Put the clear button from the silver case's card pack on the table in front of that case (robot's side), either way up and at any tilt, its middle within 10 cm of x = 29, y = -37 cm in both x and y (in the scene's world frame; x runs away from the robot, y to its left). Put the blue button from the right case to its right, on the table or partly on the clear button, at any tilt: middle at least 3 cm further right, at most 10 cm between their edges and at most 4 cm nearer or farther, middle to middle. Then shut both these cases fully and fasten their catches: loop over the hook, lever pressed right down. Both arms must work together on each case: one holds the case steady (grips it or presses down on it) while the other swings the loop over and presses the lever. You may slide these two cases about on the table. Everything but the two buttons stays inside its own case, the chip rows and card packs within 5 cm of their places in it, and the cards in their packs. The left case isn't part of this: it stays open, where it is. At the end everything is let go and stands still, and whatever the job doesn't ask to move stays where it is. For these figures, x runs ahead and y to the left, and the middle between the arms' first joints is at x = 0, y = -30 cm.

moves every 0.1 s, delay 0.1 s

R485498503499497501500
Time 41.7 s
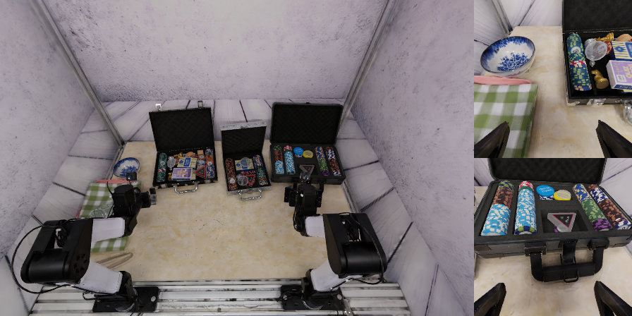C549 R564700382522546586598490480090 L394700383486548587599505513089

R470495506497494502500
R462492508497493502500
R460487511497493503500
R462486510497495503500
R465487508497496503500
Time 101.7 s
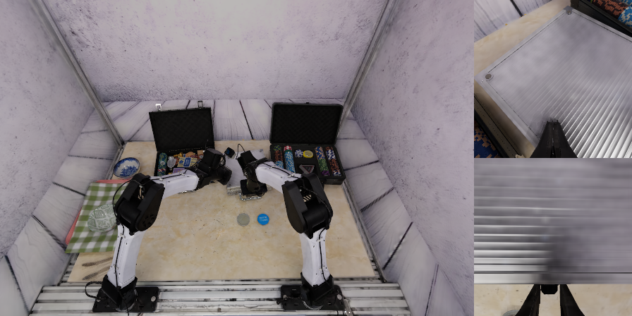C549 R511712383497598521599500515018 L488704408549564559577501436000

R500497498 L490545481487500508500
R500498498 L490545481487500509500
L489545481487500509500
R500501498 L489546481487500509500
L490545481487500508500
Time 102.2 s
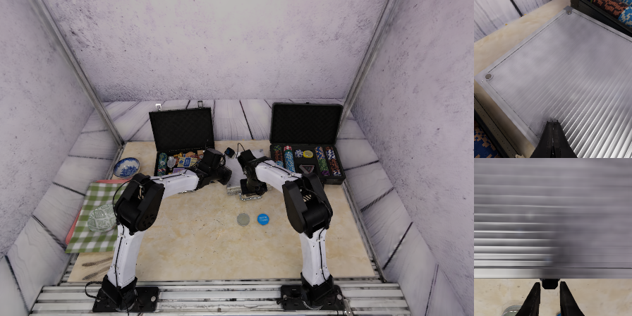C549 R511711382497598518599500515018 L488704408549565559577501436000

L489545481487500509500
L489546481487500509500
L489546481487500509500
R500500501501500500515 L490545481487500509500
R500500501501500500515 L489545481487500509500
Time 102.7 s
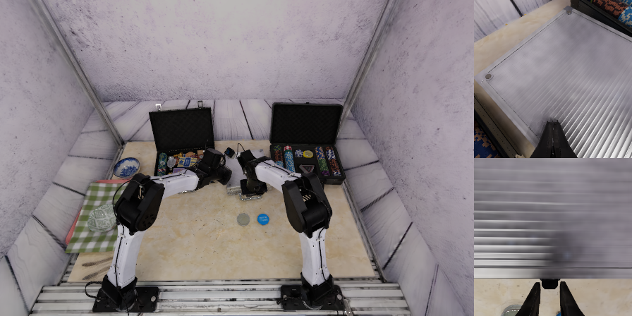C549 R511712382497598518599500515024 L488704408549564559577501436000

R500500501500500500509 L489546481487500509500
L490545481487500508500
L490545481487500508500
L489545481487500509500
R500499498508500501500 L489545481487500509500
R501498496516500502500 L489545481487500509500
R502496493523500503500 L489545481487500509500
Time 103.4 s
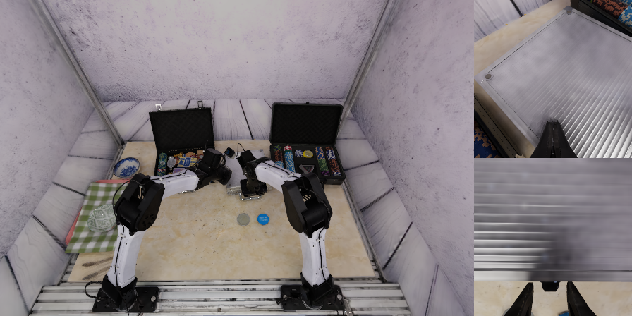C549 R512715380497598519599500515032 L488704408549564559577501436000

R500485500530500504500 L490545481487500509500
R493478510536500506500 L490545481487500509500
R491479515537500507500 L490545481487500508500
R492482516536501506500 L490545481487500508500
R493483518535501506500 L490545481487500508500
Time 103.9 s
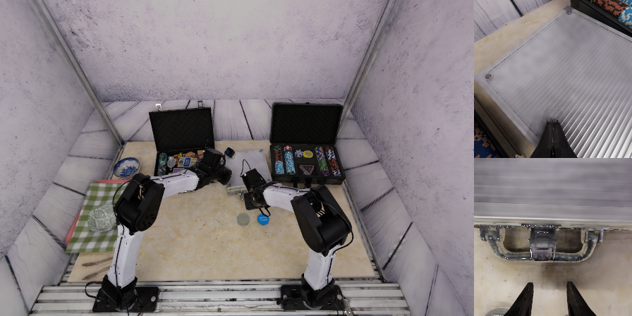C549 R514717375494589546599499516032 L488704408549564559577501436000

R493483519531502506500 L489545481487500509500
R493482519527502506500 L489545481487500509500
R493479518521501505500 L489545481487500509500
R493483515516501504485 L490545481487500509500
R495489511511500502485 L490545481487500509500
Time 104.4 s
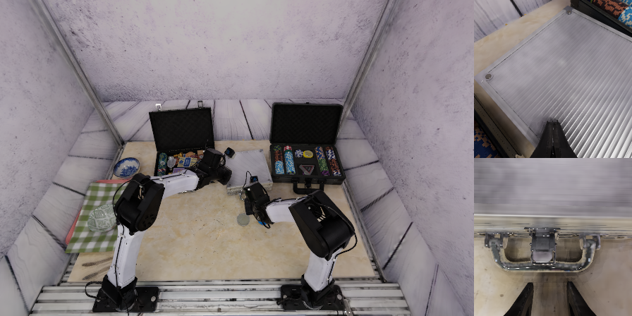C549 R513717378490576564599500515026 L488704408549564559577501436000

R497492507508500501491 L490545481487500508500
R499498503506500500500 L490545481487500508500
R500502502504500499500 L490545481487500508500
R500502501504500499500 L489545481487500509500
R500500500503500499500 L489545481487500509500
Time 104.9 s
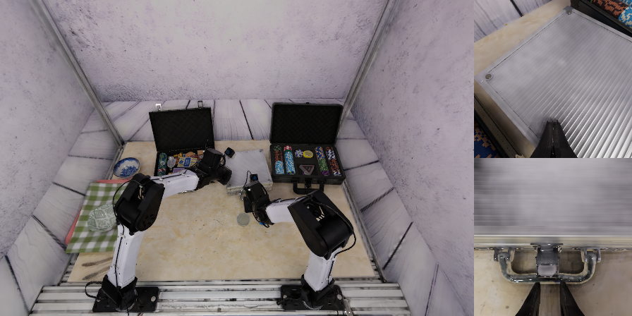C549 R512716380489573567599501515018 L488704408549564559577501436000

R501498501504500499500 L489545481487500509500
R501497500504500499500 L489545481487500509500
R501497500504500499500 L490545481487500509500
R501498500503500499500 L489545481487500509500
R500498500503500499500 L490545481487500508500
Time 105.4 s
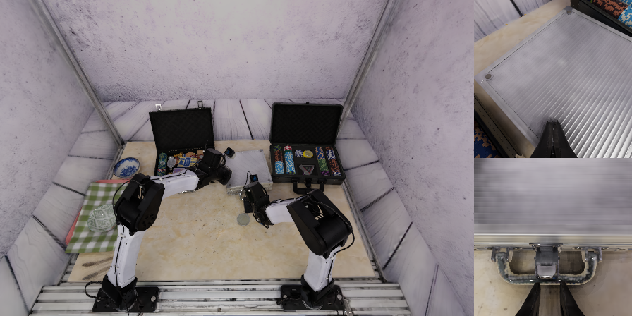C549 R512717380489573568599501515018 L488704408549564559577501436000

R499496501 L490545481487500508500
R499497500 L489545481487500509500
R500498500 L489545481487500509500
L489545481487500509500
L489545481487500509500
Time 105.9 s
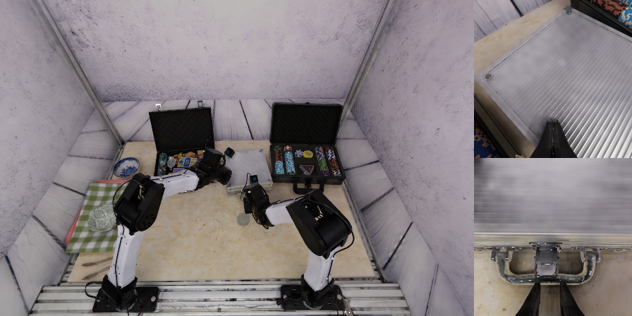C549 R512716380490571569599500515018 L488704408549564559577501436000

L490545481487500509500
L489545481487500508500
L490545481487500508500
L489545481487500509500
L489545481487500509500
L489545481487500509500
L489545481487500509500
L490545481487500509500
L490545481487500509500
L490545481487500508500
R499500502 L490545481487500508500
R499503504 L490545481487500508500
R499503506 L489545481487500509500
R498503509 L489545481487500509500
R497503510 L489545481487500509500
R496503511 L489545481487500509500
R497504509 L489545481487500509500
R498506507 L489545481487500509500
R498506506 L489545481487500508500
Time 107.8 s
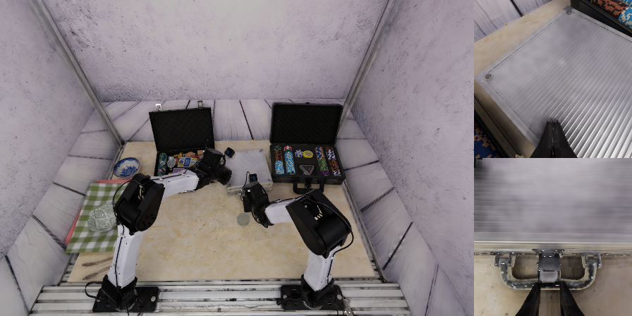C549 R511715381489570570599500515018 L488704409549564559577501436000

R498506506 L490545481487500508500
R498505506 L489545481487500509500
R498505505 L489545481487500509500
R499503505 L489545481487500509500
R499501504 L489545481487500509500
R499499503 L489545481487500509500
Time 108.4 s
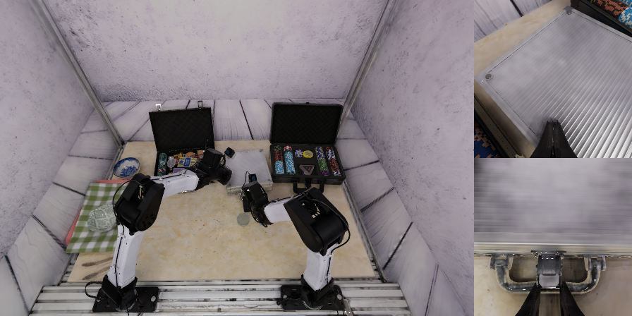C549 R511717382490571569599499515018 L488704409549564559577501436000

R499499503 L490545481487500509500
R499496502 L490545481487500508500
R499493502 L490545481487500508500
R499491502 L489545481487500508500
R499488502 L489545481487500509500
R499485502 L489545481487500509500
R499482502 L489545480487500509500
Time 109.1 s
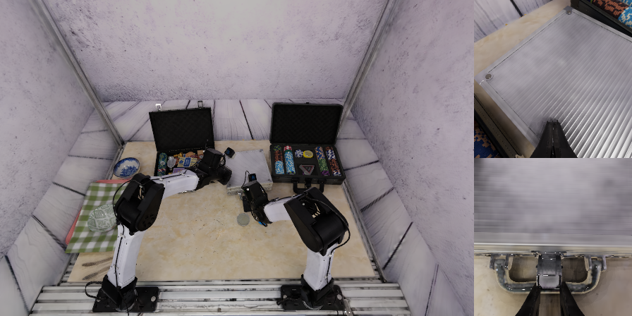C549 R511717382490573568599499516018 L488704409549564559577501436000

R499480503501500501500 L489545481487500509500
R499478504501500501500 L489545481487500509500
R499478506499500501500 L489545481487500509500
R498477509498501501500 L490545481487500509500
R498481507 L490545481487500509500
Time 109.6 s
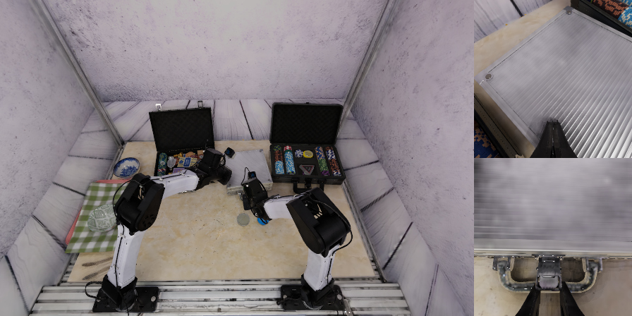C549 R511714383491575565599499515018 L488704409549564559577501436000

R499486502 L490545481487500508500
R499488501 L490544481487500508500
R499488501503500502500 L490545481487500508500
R499488501503500502500 L489545480487500509500
R499488501503500502500 L489545480487500509500
R499488501503500502500 L489545480487500509500
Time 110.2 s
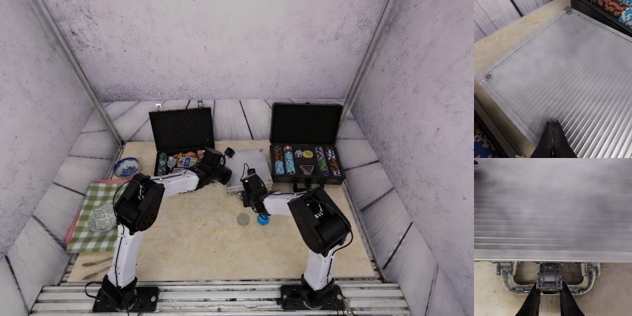C549 R511713384491576564599499516018 L488704409549564559577501436000

R499490501 L489545480487500509500
R500497500 L489545480487500509500
R501504498 L489546480487500509500
R502507497 L489545480487500509500
R502507497 L489546480487500509500
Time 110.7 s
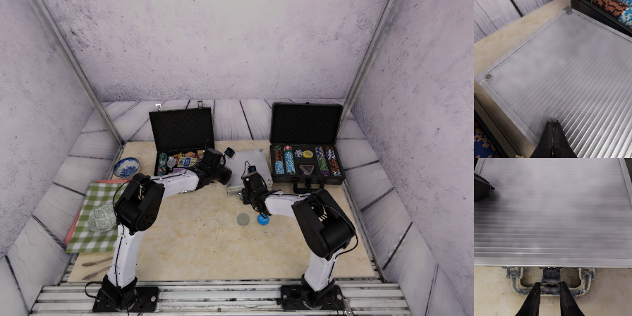C549 R510709385489574567599501515018 L488704409549564559577501436000

R502507497 L489545480487501509500
R502507497 L490545480487501509500
R502507497 L489545480487500509500
R501507497 L489545480487500509500
R501506497 L489545480487500509500
R500505498 L489545480487500509500
R500504499 L489546480487500509500
R500503499 L489545480487500509500
L490545480487500509500
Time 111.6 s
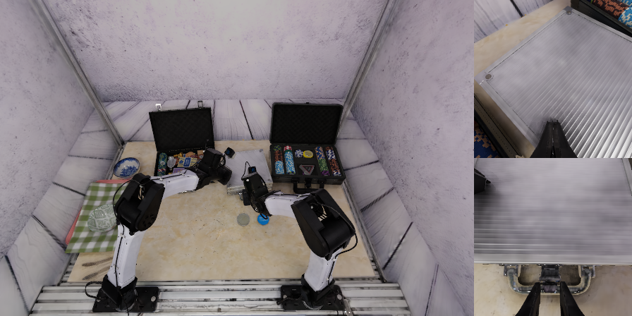C549 R511710384490574566599500516018 L488704409549564559577501436000

L489545480487500509500
L490545480487500508500
R499499502 L490545480486501508500
R499498505 L489546480486500509500
R499497507 L489546480487500509500
R498496510 L490545480487500508500
R498494511 L490545481487500508500
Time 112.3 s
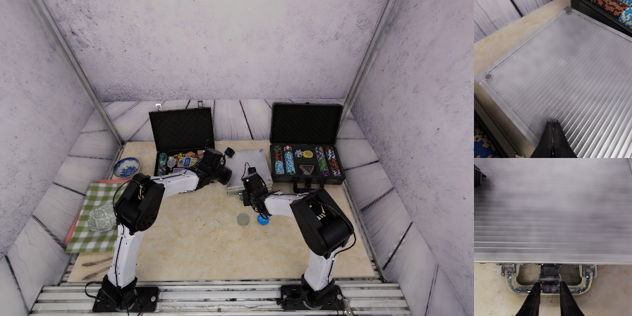C549 R511711385490575565599500515018 L488704409549564559577501436000

R498494511 L489546480487500509500
R498494510 L489546480487500509500
R498494510 L489545480487500509500
R498495509 L489545480487500509500
R498496508 L489546480486500509500
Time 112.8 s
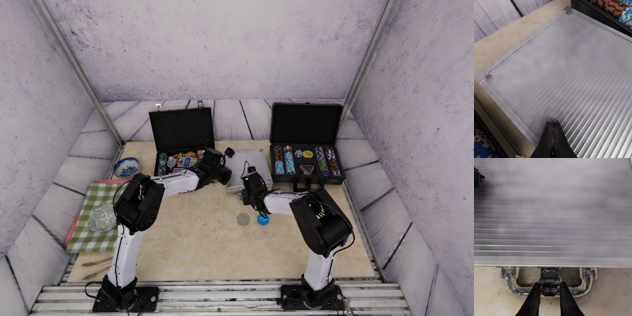C549 R511711385490576564599500515018 L488704409549564559577501436000

R498497508 L489546480486500509500
R498498507 L489545480487500509500
R498500507 L490544481487500508500
R499502507 L490544481487500508500
R499504507 L490545480487500508500
R499506506 L489545480487500509500
R499508505 L490545480487501509500
R499510504 L490544479486501508500
R499512502 L490544479486501508500
R499512501 L490545478486501508500
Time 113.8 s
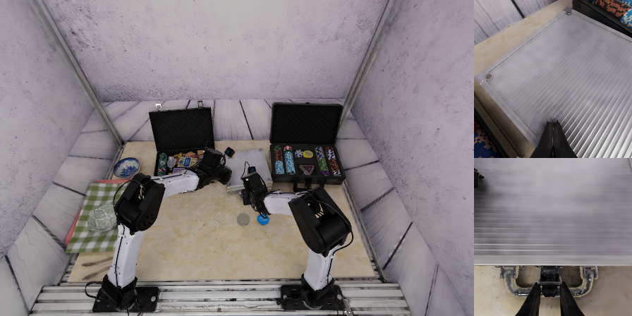C549 R511713385490575565599500515018 L488704409548564560577502436000

R499506502 L490544478486501508500
R499498503 L490544478486501508500
R498496504 L490545478486501508500
R499496503 L490544478486501508500
R499497503 L490544478486501508500
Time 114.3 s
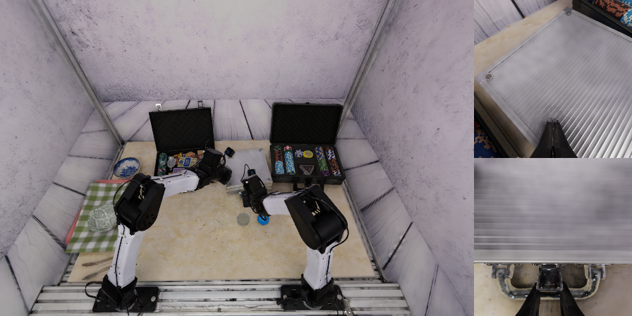C549 R511716385490576565599500515018 L488704409548564560577502436000

R499497503 L490545478486501508500
R499497503 L490544478486501508500
R499497502 L490544478486501508500
R499498502 L490544478486501508500
L490544478486501508500
L490544478486501508500
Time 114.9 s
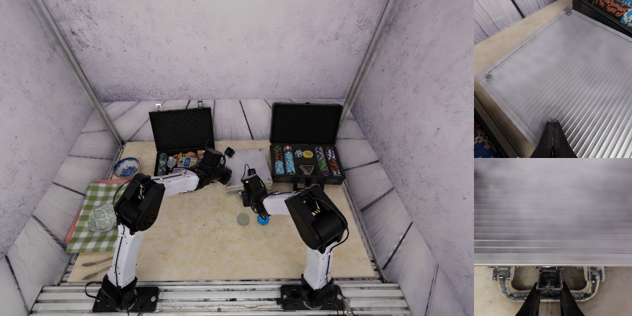C549 R511715386490575566599500515018 L488704409548564560577502436000

L490545478486501508500
L490544478486501508500
L490545478486501508500
R499499500500500500517 L490544478486501508500
R499499500500500500517 L490544478486501508500
R500500500500500500510 L490544478486501508500
L490545478486501508500
L490545478486501508500
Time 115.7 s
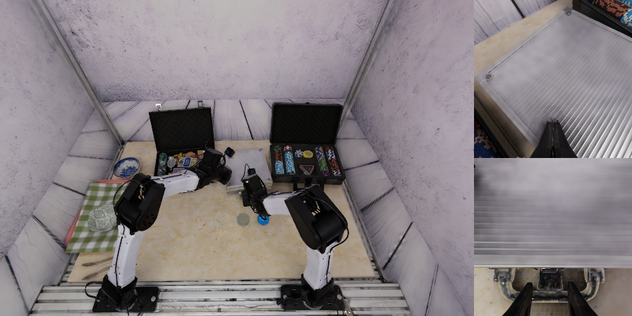C549 R510715386490574566599500515034 L488704409548564560577502436000

L490545478486501508500
R500498499 L490544478486501508500
R501496499 L490544478486501508500
R500494500 L490544478486501508500
R500492502 L490544478486501508500
R500489503 L490544478486501508500
R499487505 L490544478486501508500
R500488504 L490544478486501508500
R501490502 L490544478486501508500
R501492501 L490545478486501508500
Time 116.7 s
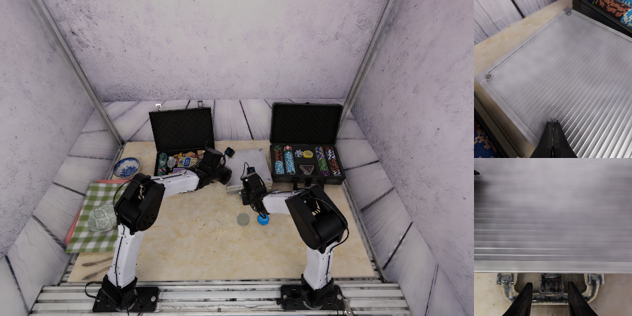C549 R510714387490575566599500516034 L488704409548564560577502436000

R501491501 L490545478486501508500
R501491502 L490544478486501508500
R501491502 L490545478486501508500
R501491502 L490544478486501508500
R500492502 L490544478486501508500
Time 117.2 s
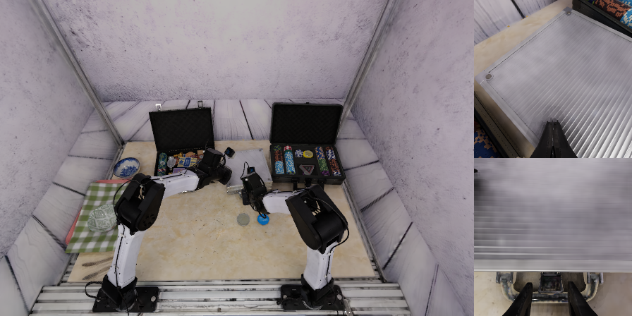C549 R510713387490575565599500516034 L488704409548564560577502436000

R500494501 L490544478486501508500
R500498501 L490545478486501508500
R500500500 L490545478486501508500
L490544478486501508500
L490544478486501508500
R500500500500500500495 L490545478486501508500
R500500500500500500495 L490544478486501508500
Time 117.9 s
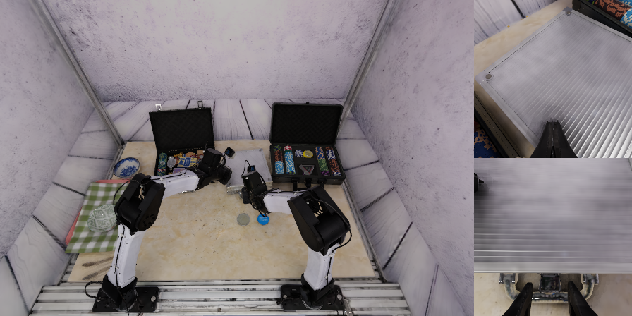C549 R510711387490575566599500516033 L488704409548564560577502436000

R500500500500500500495 L490544478486501508500
R500500500500500500495 L490544478486501508500
R500500500500500500495 L490544478486501508500
R500501500500500500495 L490544478486501508500
R500501500500500500495 L490544478486501508500
